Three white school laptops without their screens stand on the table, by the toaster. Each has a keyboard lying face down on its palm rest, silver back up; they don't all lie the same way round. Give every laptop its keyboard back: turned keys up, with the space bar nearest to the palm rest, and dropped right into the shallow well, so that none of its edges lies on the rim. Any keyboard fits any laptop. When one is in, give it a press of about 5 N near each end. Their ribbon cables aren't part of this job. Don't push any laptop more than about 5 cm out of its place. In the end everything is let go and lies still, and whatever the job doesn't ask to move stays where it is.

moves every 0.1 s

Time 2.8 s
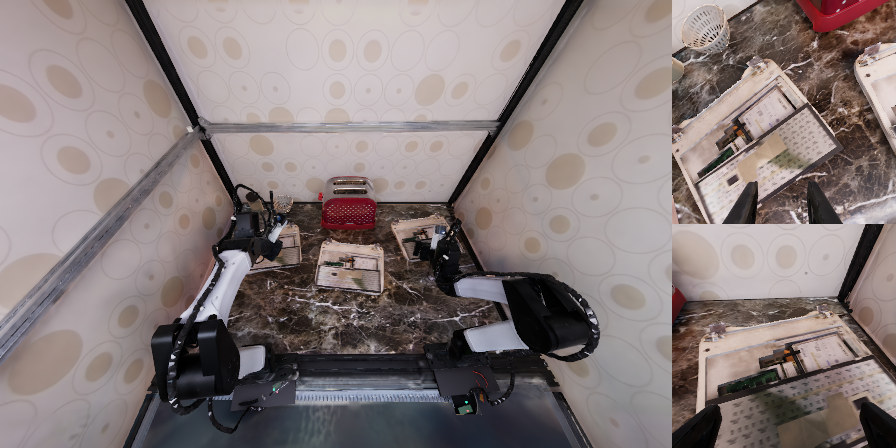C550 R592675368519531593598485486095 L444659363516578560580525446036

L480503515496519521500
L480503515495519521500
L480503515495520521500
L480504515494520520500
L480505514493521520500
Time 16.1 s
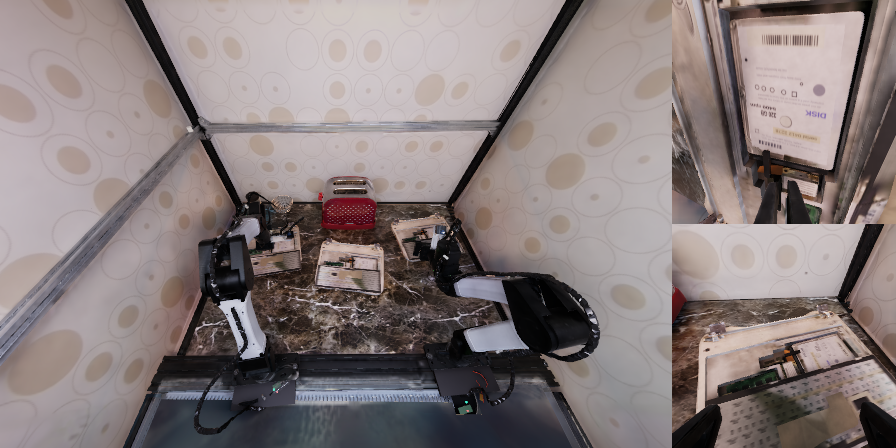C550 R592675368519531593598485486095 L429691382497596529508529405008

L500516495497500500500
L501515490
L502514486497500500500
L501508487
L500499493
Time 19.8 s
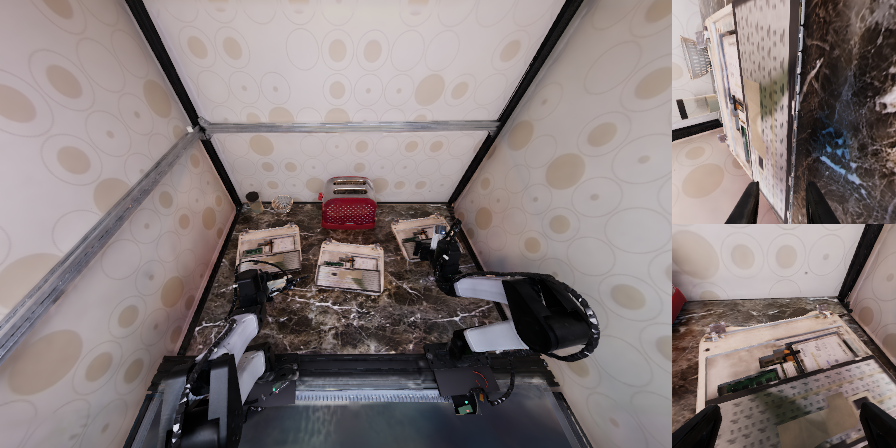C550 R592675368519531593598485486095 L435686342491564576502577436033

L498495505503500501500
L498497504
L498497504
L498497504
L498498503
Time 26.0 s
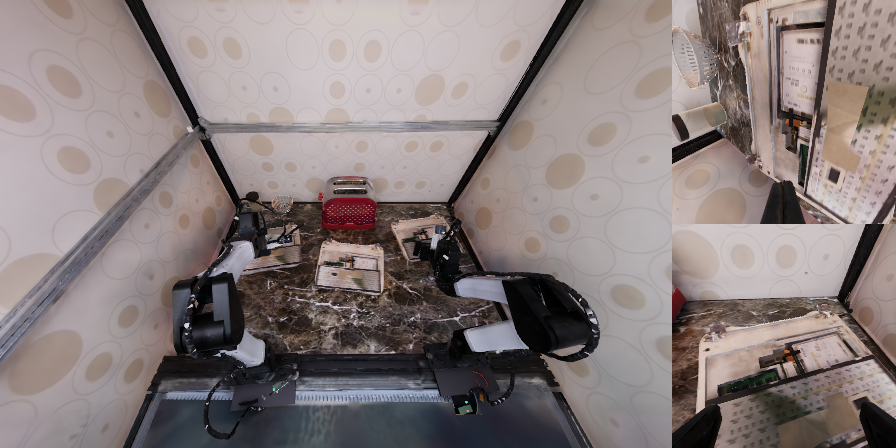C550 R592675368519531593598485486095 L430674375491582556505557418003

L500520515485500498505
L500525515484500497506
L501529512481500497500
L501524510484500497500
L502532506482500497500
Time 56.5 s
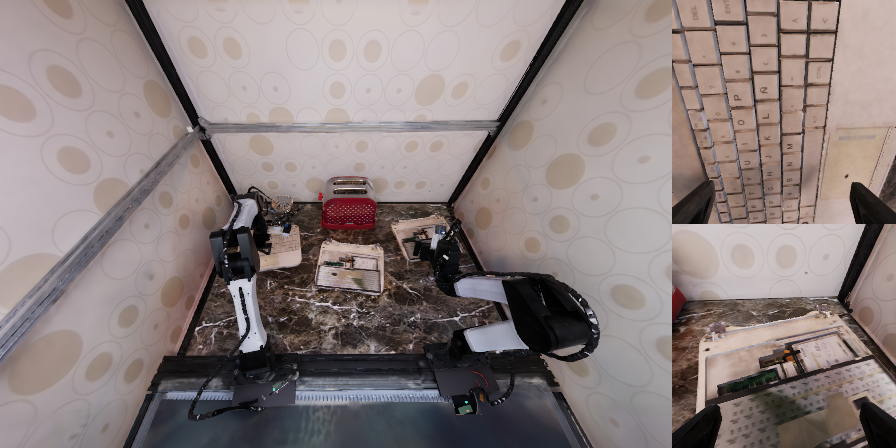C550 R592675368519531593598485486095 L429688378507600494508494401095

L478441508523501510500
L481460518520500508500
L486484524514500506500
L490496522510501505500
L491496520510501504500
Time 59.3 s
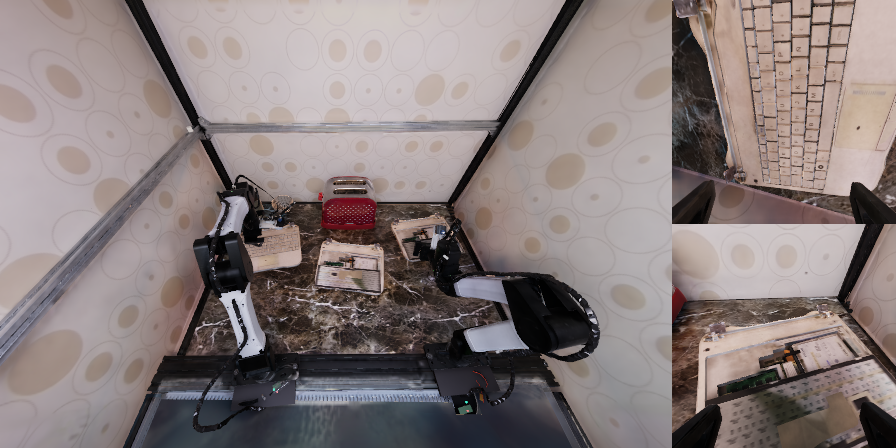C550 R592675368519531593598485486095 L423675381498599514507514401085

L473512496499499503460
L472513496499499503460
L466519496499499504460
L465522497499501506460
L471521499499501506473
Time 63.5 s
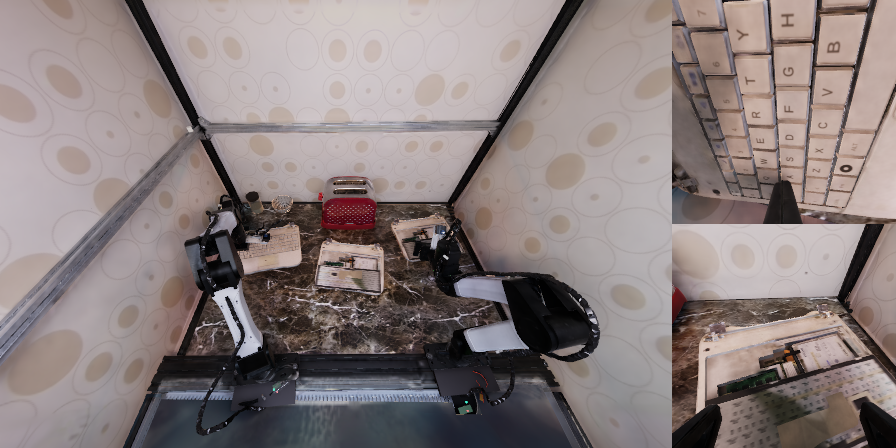C550 R592675368519531593598485486095 L404694378490599510506511401000

L539463506502498495500
L544465508504498494500
L545467508505497493500
L545467508506497493500
L548468510507497493500
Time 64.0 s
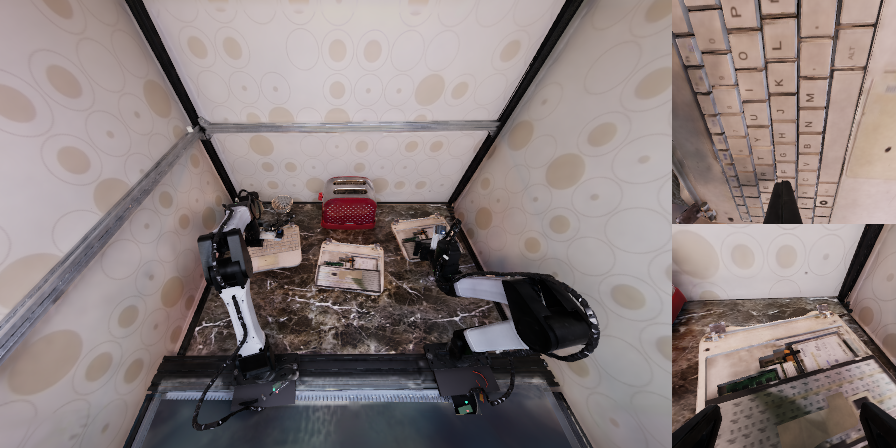C550 R592675368519531593598485486095 L420691380495600507506508400000

L550469511507497493500
L548471510507497493500
L549473510507497492500
L548474510507497492500
L547475510507497492500
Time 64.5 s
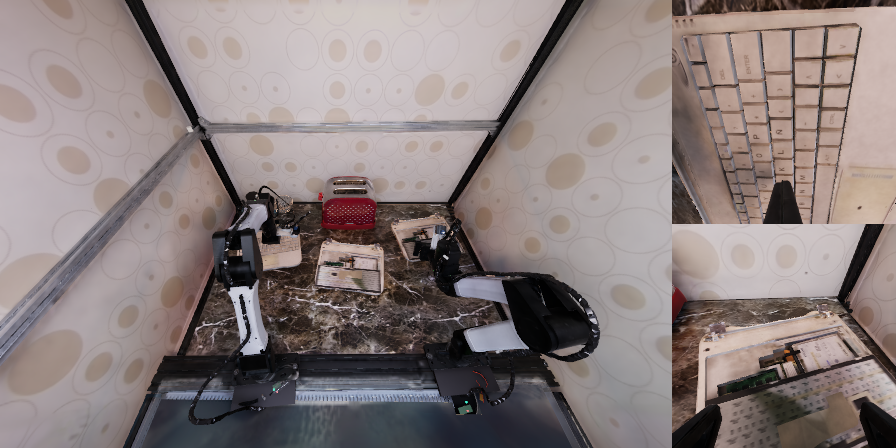C550 R592675368519531593598485486095 L438690382501600509505509401000

L548479511507497491500
L546483512507496491500
L542486512507496491500
L532487511506496492500
L520495509505496494500
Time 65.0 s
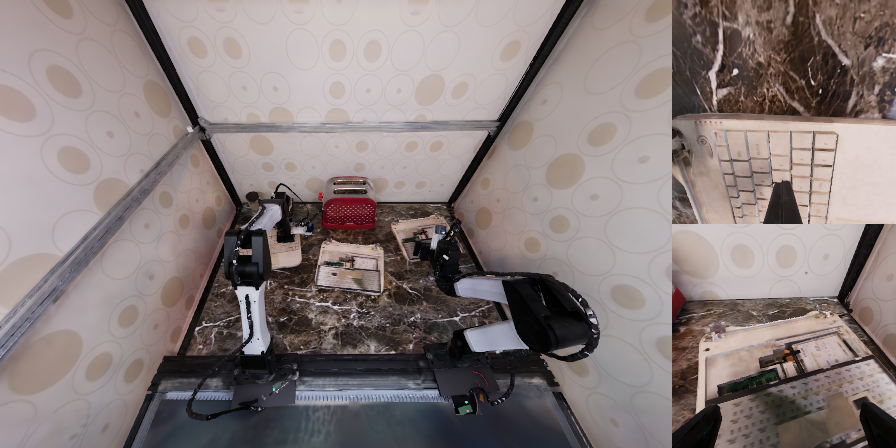C550 R592675368519531593598485486095 L452690385506599512507512401000

L511501507504497495500
L507503506503497496500
L506505504502498496500
L506505505502498496500
L506505504502499496500
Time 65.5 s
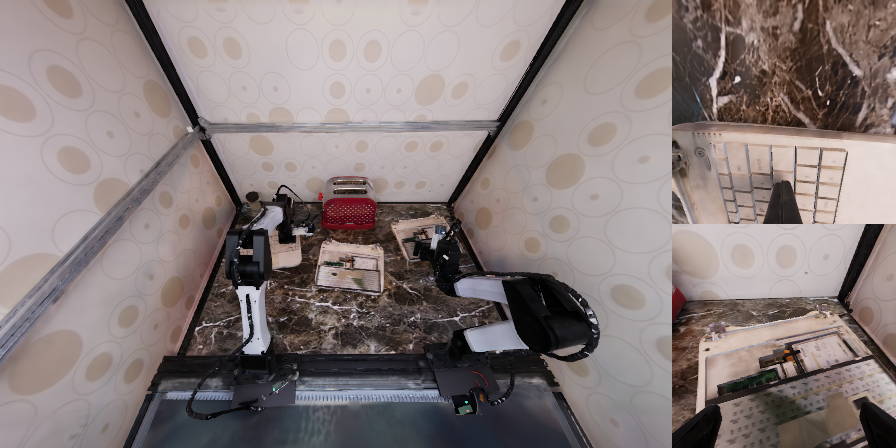C550 R592675368519531593598485486095 L453693386507599514508513401000

L506504503502499496500
L506503503502499497500
L506503504502499497500
L506504504502499497500
L505503503501499497500
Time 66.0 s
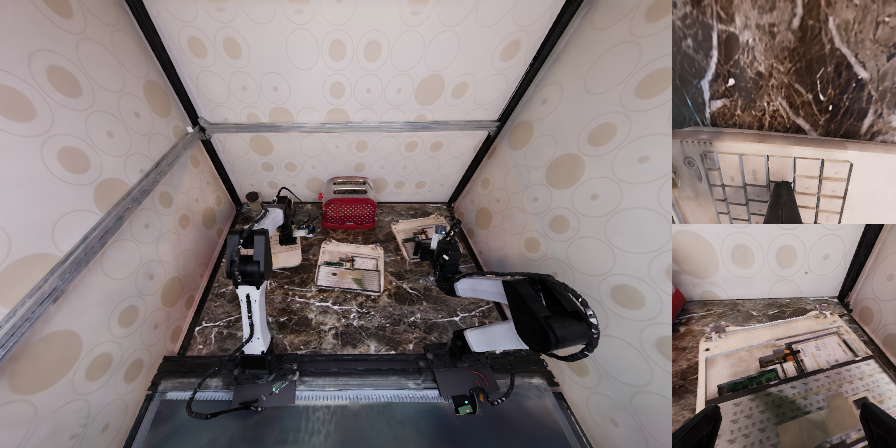C550 R592675368519531593598485486095 L453695386507599514508514401000

L505503502501499497500
L505502502501499497500
L505501502501499497500
L505501502501499497500
L506502502501499497500
L505502502501499497500
L505501502501499497500
L505501502501499497500
R501498502498501504488 L503487500503499498515
R502496503496502509488 L500472497505498499515
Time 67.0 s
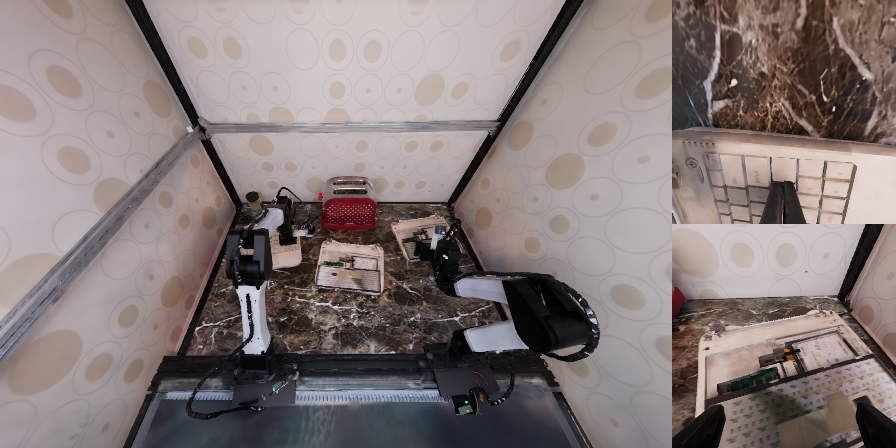C550 R592676368518533593598485486087 L453695387507599515509515401009

R502494504495503512494 L499464494505498500511
R502492505495503514488 L493454487506497501516
R502495505494504516488 L487445484508496502516
R502499503492504515493 L485444483509495502508
R502500503492504516487 L479446481510494502515
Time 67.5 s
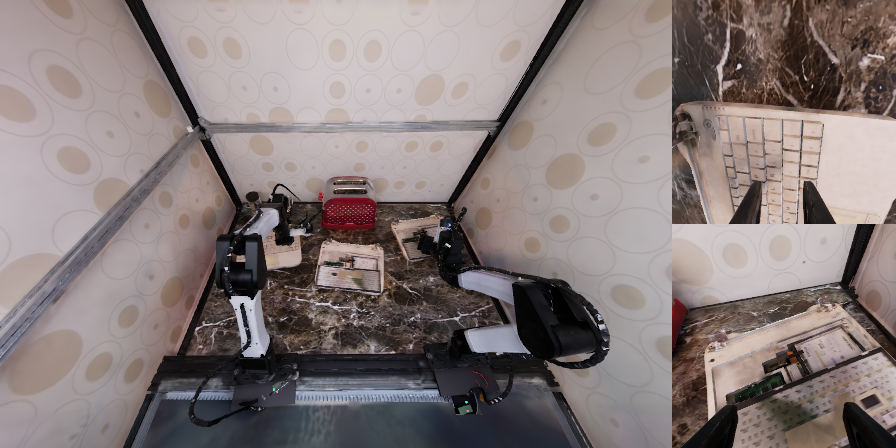C550 R593672371517541590598499482069 L451685381506598520510520402033

R502499503492505517488 L474452477510492502515
R502499502493505516494 L474459476508492502508
R502498503492505517487 L474461476509492502516
R502499502492506517487 L473461477511491502516
R502499502492506516494 L475465476510492502508
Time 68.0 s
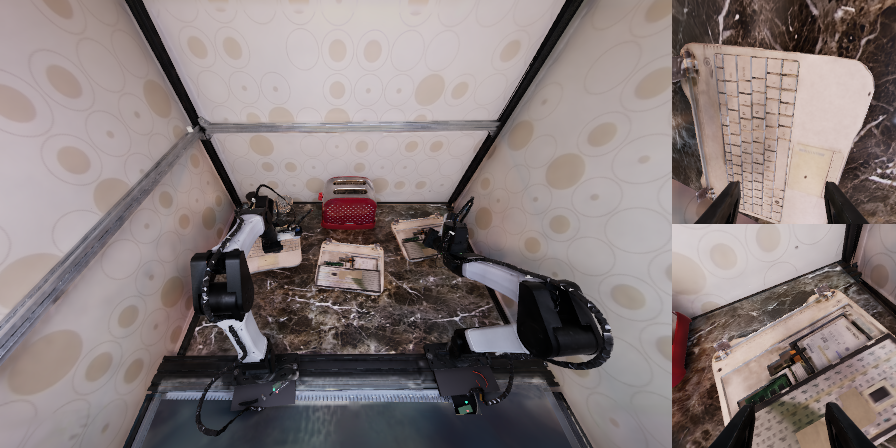C550 R594669374515550585596515474048 L441675370502597525518524405060

R501502502491506516488 L472465476512490502500
R502505502490507517488 L472466477513490501500
R502506502490507516493 L473470477512490501500
R502506503488509518500 L482473488510493501500
R502505503487510520500 L492478498508496501500
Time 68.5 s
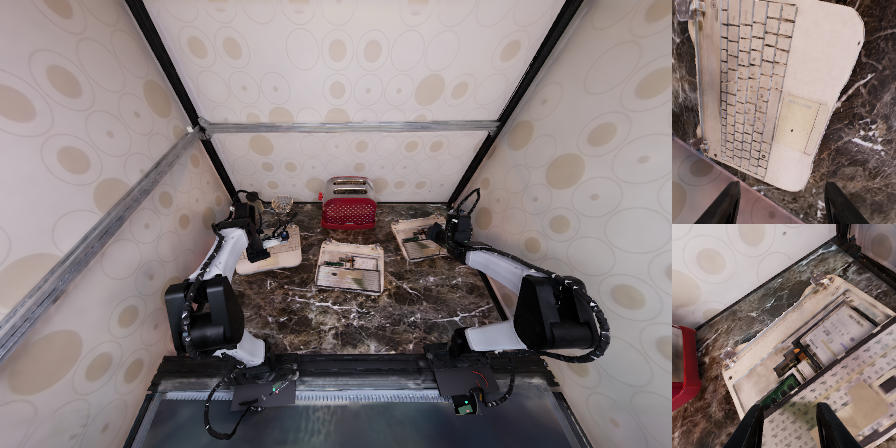C550 R595666377512559580589529464036 L431669360497595532527532409060

R504504504486512521500 L497483503507498501500
R504505502486513522500 L498485503506498500500
R503507501485514522500 L498485503506498500500
R503508500484515522500 L498484502505498500500
R503508500483515522500 L498485502505499500500
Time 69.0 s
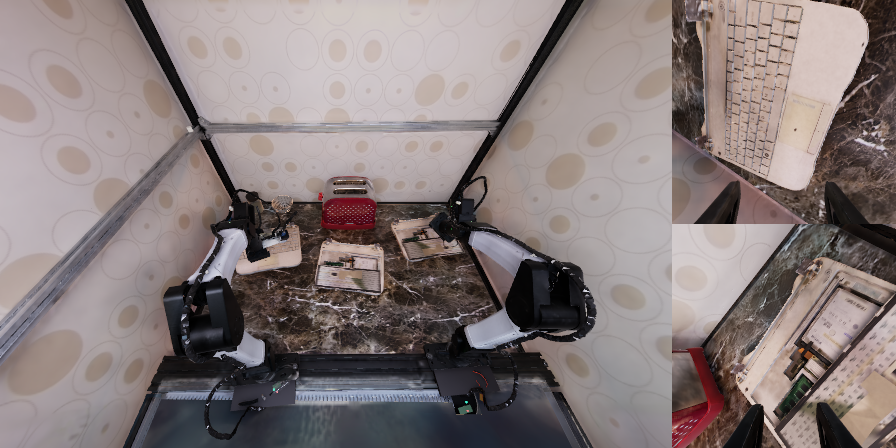C550 R598663383509571570572543446036 L431668360497594534528534410060

R503507499483516521500 L499488502504499500500
R503508498483517521500 L499492502
R502508497483517520500 L500496502
R501509494486513515500 L500498502
R501509494486513513500 L500498502
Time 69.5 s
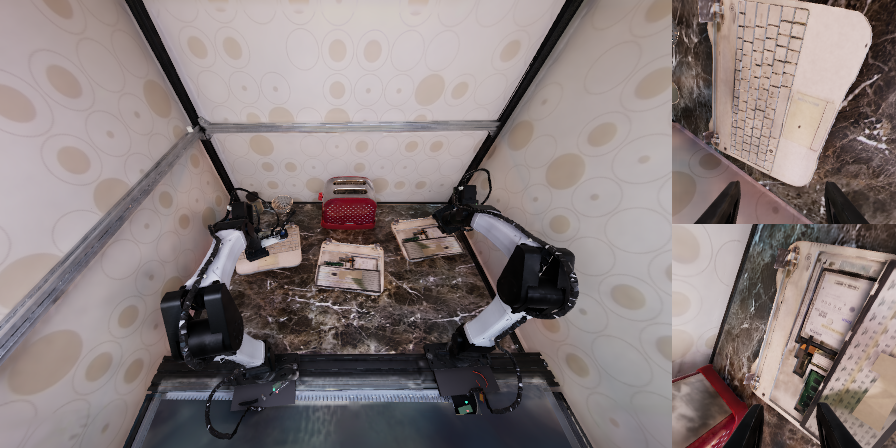C550 R600661387505582558551548429036 L431666360497593536529536411060

R501509494486513513500 L500498502
R502507497487512512500 L500498502
R503508497486514513500 L500498502
R503510495485515513500
R502510495486513512500
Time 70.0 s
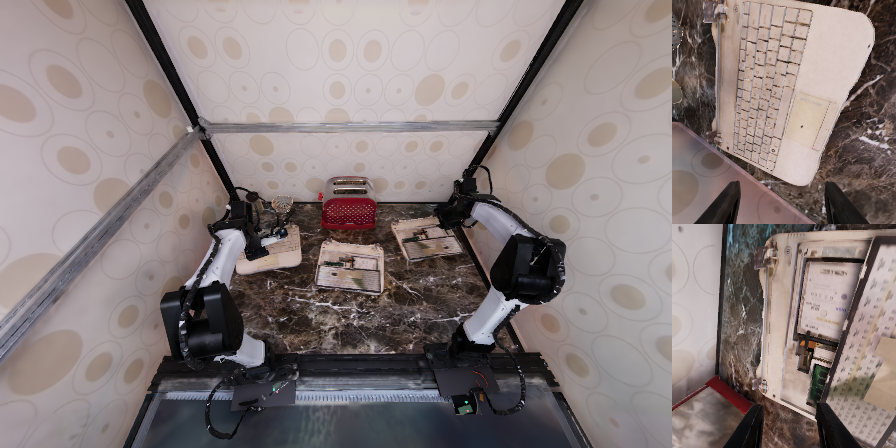C550 R602660391501588548534545417036 L431665361496593537529537411060

R501510491488509508500
R499509489491505505500
R499507490493503503500
R500506493495502503500
R500505494495502502500
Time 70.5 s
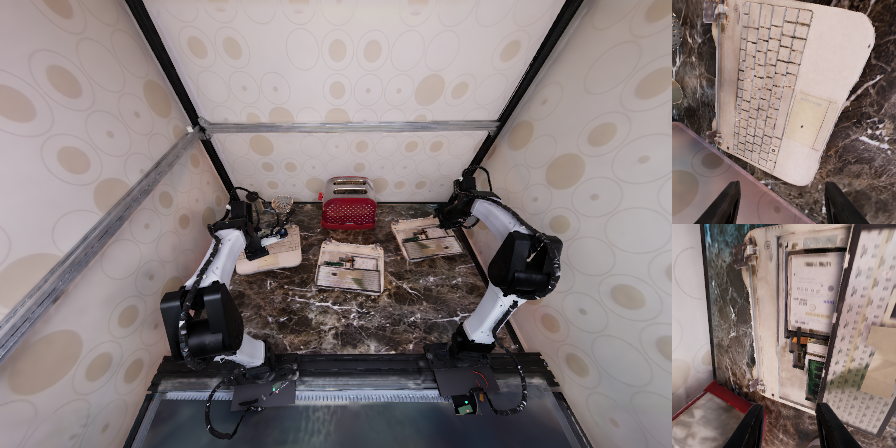C550 R602662390500591542527541413036 L431665361496593537529537411060

R500504495496501502500
R500503497
R500502498
hold
hold
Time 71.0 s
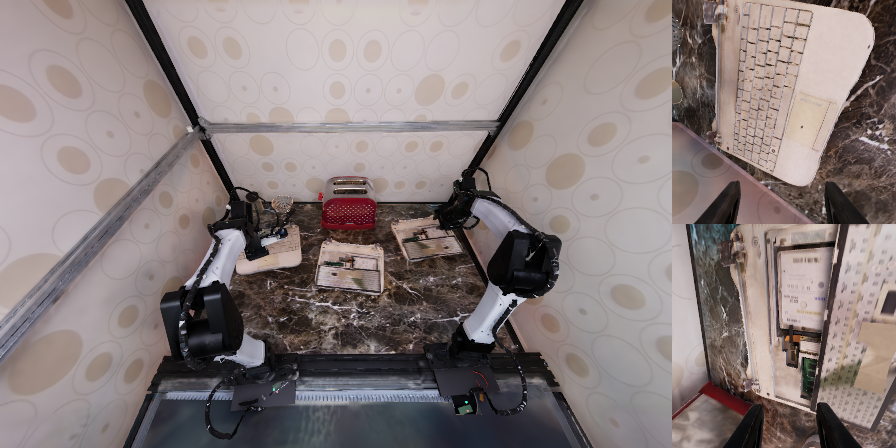C550 R602663389499592539525538411036 L431665361497593537529537411060

hold
hold
R500514506499500499486
R499528512497499499486
R499530513497499499493
R499533514497499499487
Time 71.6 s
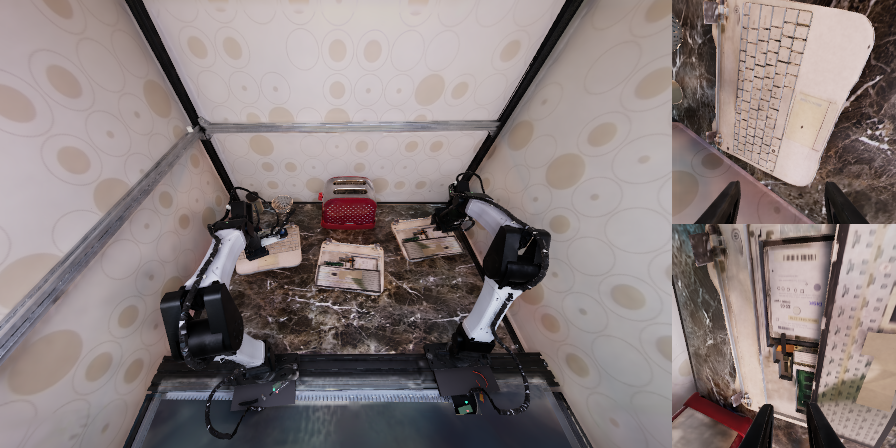C550 R602671391498594534525533409019 L431665361497593537529537411060

R499531515499499498487
R499524515500499498494
R499529513500499498500
R498530512499499497500
R498528510
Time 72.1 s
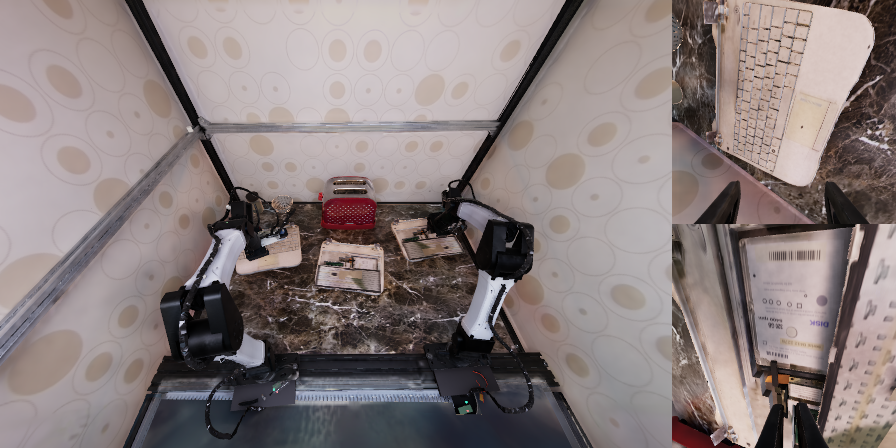C550 R602684395498596529525529408009 L431665361497593537529537411060

R498524506
R498518504501499497500
R500512496
R500510488
R501508483
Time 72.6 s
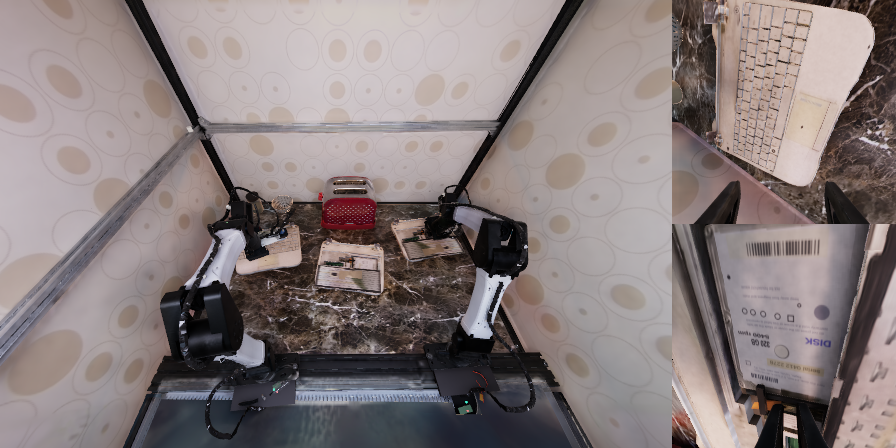C550 R602690395498596529526529408009 L431665361497593537529537411060

R502500485
R502500483
R501499484
R501499482
R502499481498499498500
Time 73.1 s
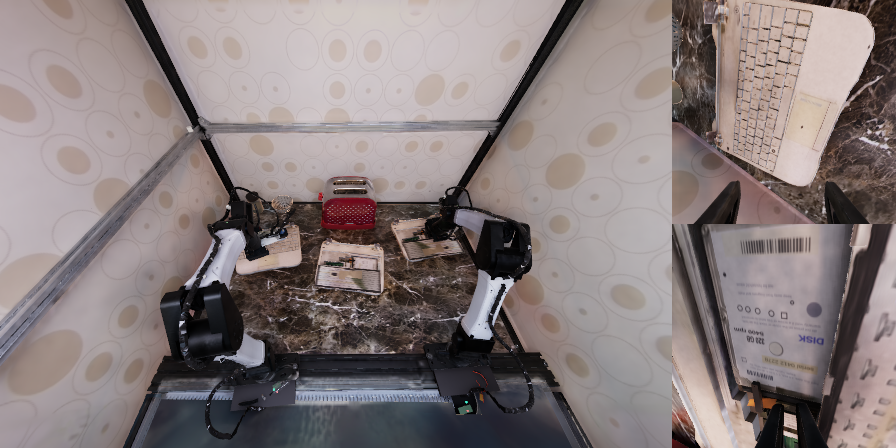C550 R602690393498595532526532409008 L431665361497593537529537411060

R503499479498499498500
R503499479497499498500
R503498483497499498500
R502498486498499498500
R502498486498499498500
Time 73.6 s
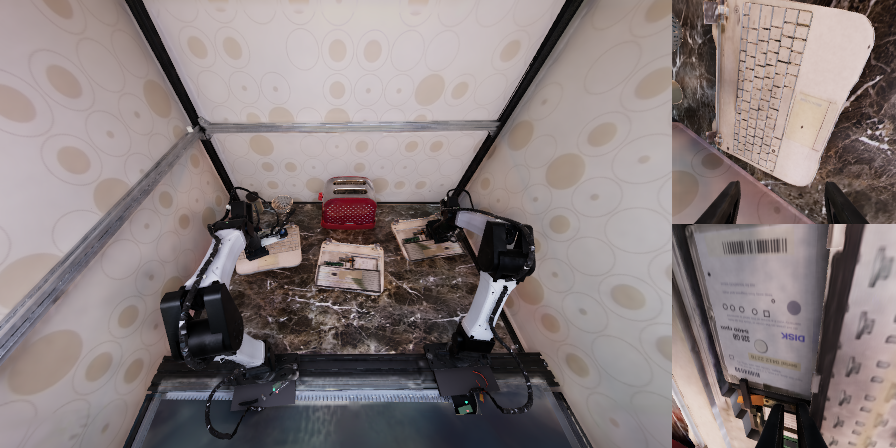C550 R602690391498595532526532409008 L431665361497593537529537411060

R502498486498499498500
R502498487497499498500
R502498488497499498500
R502498490498499498500
R501498493
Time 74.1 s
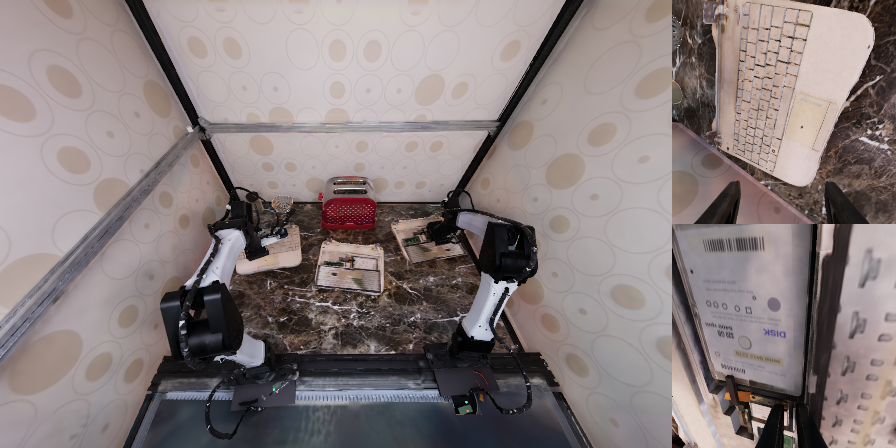C550 R603690388499595530527529408008 L431665361497593537529536411060

R501498497
R501498501
R500498503
R500498503
R500498503
R500498503
R500498503
R500498503
R500498503
R500498503
R500498503
R499498503
R499498503
R500499502
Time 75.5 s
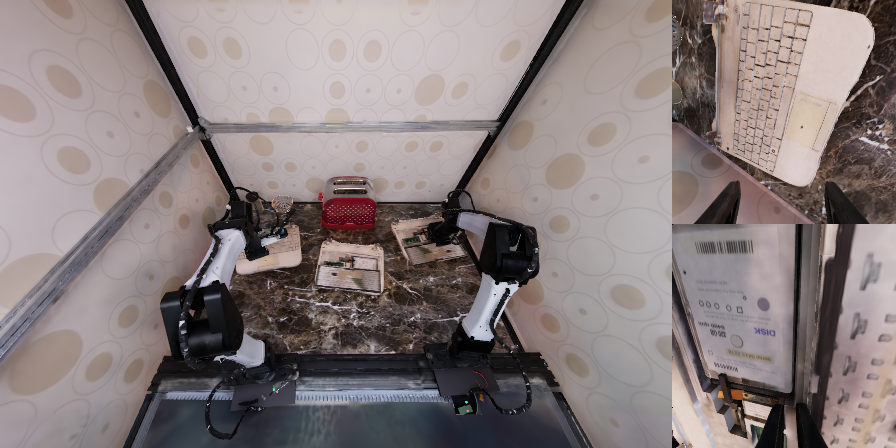C550 R603690387500596529527528408008 L431665361497593537529536411060

R500499502
hold
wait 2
R499486502507500502500
R499472504514500503500
R500469489519500504509
